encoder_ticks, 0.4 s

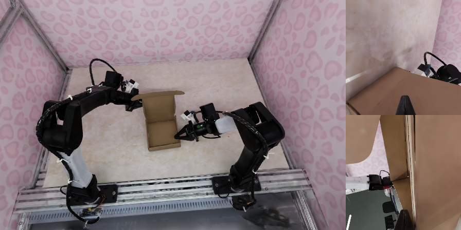R joints 17 100 32 10 -68 38, 219 -68 59, -11 94 -32, -6 -32 -94, 0. L joints -15 110 73 -24 53 -35, 379 65 114, 7 -84 -54, 6 -53 84, 0. Camera -128 -24 857, 50 -3 -86, -7 -100 0
2247,3189,2408,2161,1270,2483,0,1876,3302,2875,1776,2646,1650,0

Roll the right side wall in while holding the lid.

2238,3206,2398,2269,1313,2517,0,1879,3305,2921,1580,2686,1838,0
